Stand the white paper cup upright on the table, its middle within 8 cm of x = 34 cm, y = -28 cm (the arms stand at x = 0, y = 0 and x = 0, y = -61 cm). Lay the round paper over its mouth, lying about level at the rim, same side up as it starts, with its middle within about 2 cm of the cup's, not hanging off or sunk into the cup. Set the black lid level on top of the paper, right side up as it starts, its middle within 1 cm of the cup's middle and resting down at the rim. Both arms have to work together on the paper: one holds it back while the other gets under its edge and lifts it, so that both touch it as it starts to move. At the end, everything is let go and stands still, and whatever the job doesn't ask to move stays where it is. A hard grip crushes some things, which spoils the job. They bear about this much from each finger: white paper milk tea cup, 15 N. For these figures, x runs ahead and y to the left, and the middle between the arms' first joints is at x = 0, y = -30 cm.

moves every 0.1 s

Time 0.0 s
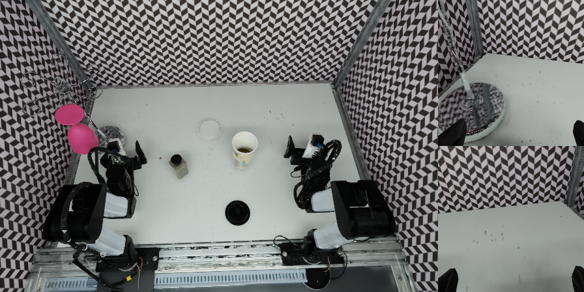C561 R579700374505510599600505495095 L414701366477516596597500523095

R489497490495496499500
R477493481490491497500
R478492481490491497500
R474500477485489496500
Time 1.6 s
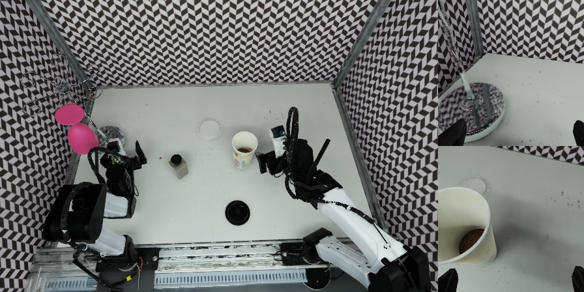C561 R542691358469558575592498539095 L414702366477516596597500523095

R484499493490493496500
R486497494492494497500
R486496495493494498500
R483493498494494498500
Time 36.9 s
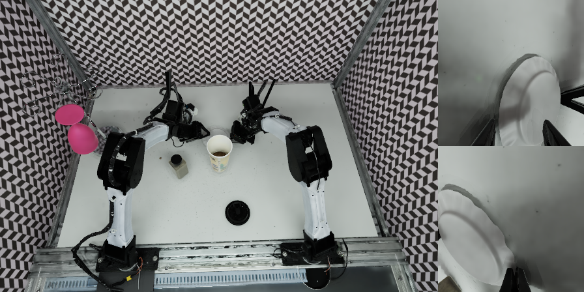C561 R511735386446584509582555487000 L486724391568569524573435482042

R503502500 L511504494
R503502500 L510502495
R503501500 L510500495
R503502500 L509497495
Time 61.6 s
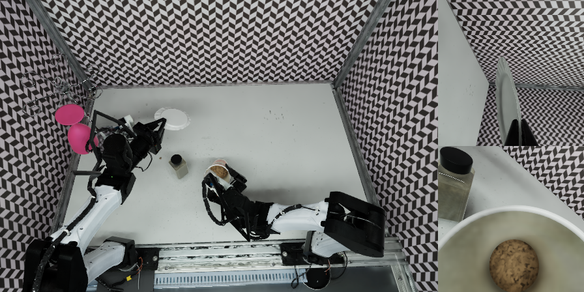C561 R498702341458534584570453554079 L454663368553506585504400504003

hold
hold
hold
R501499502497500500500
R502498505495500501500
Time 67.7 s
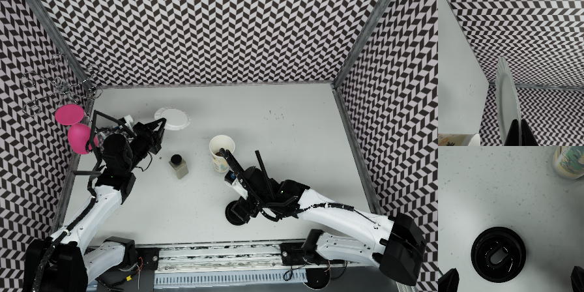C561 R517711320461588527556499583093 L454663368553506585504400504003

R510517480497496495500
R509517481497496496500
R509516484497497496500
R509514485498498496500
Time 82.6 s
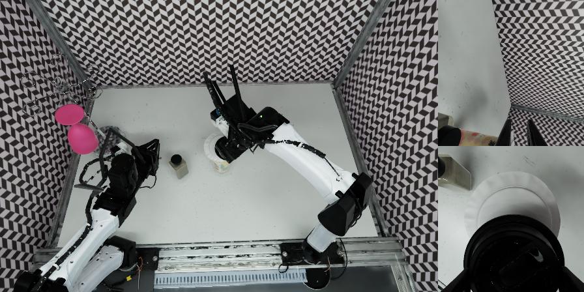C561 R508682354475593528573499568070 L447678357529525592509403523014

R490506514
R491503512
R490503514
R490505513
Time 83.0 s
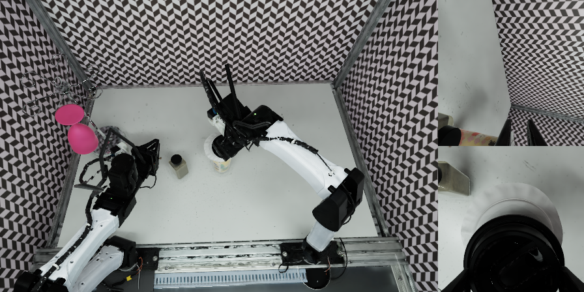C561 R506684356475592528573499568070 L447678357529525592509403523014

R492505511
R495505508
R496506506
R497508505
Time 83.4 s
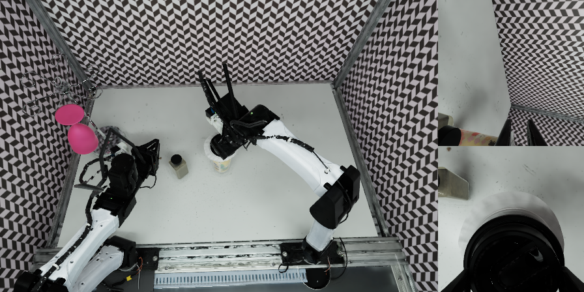C561 R504685358474592529573499568070 L447678357529525592509403523014

R498511503
R499511501
R500507501
R500504501
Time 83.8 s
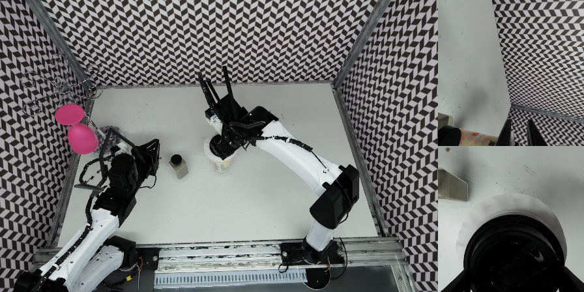C561 R504687358474592530573499568070 L447678357529525592509403523014

R500504501
R500504501
R500504500
hold
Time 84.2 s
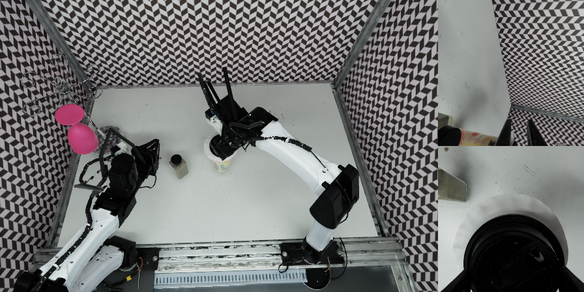C561 R504688359474592530573499568070 L447678357529525592509403523014

hold
hold
hold
hold
R501498499
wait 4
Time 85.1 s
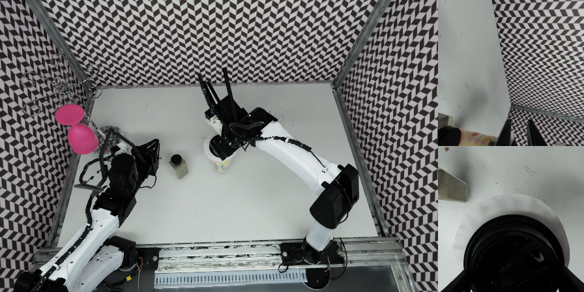C561 R504688359473592530573499568070 L447678357529525592509403523014

hold
hold
hold
hold
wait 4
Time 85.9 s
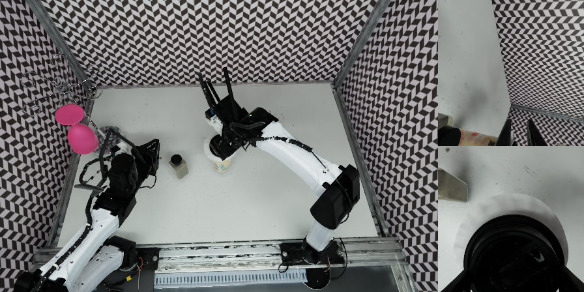C561 R504688359473592530573499568070 L447678357529525592508403523014

R500501500499501500520
R500501500500501500520
R500500500500501500512
hold
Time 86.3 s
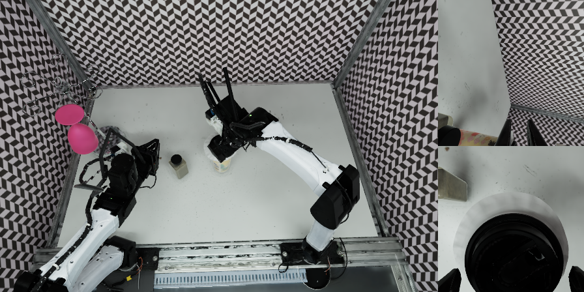C561 R504688358473592529573499568089 L447678357529525592508403523014

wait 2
R500490500
R500479500
R506470493503500503500
R512467486506500505500
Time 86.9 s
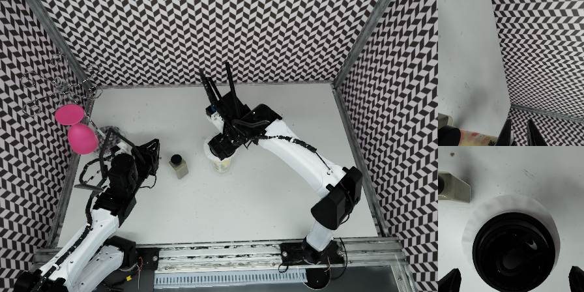C561 R505682358472591531573499568089 L447678357529525592508403523014

R522472475507500506500
R526472471509500508500
R515480482508500507500
R503489496505500505500
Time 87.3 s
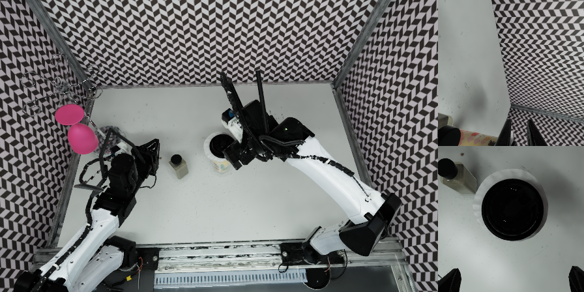C561 R514674348466587537573499568089 L447678357529525592508403523014

R494499507502500502500
R492506508
R493506507
R493505507
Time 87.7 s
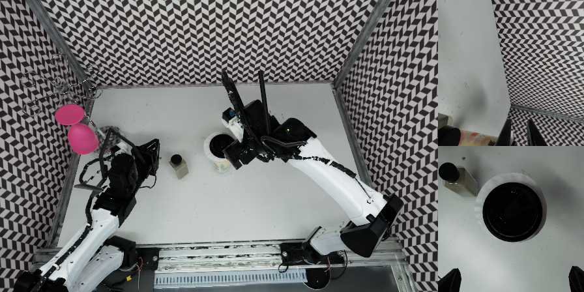C561 R513673349465586538573499568089 L447678357529525592508403523014

R494503506
R496501504
R498498502
R499497501
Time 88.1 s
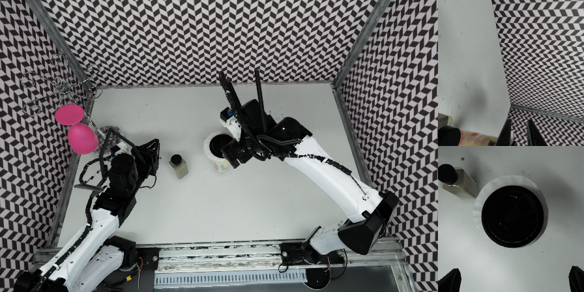C561 R512674350465586538573499568089 L447678357529525592508403523014

R500498500
R500498500
R500498500
R500498500
R500498500
R500498500
R500498500
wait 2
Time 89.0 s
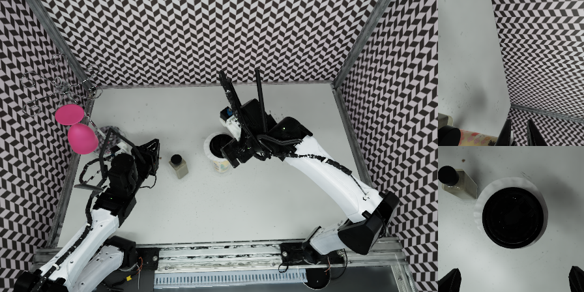C561 R512674350465585538573500568089 L447678357529525592508403523014

hold
hold
hold
hold
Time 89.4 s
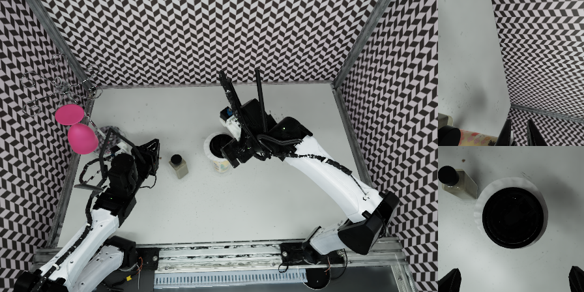C561 R512674350465585538573500568089 L447678357529525592508403523014

hold
hold
hold
hold
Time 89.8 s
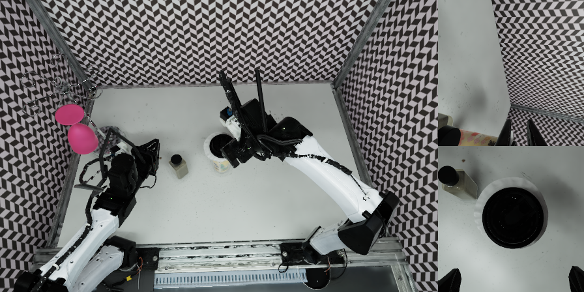C561 R512674350465585538573500568089 L447678357529525592508403523014

hold
hold
hold
hold
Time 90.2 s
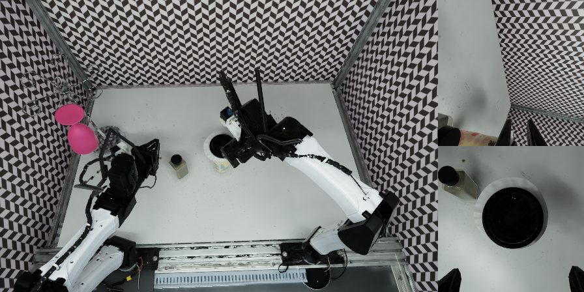C561 R512674350465585538573500568089 L447678357529525592508403523014

done
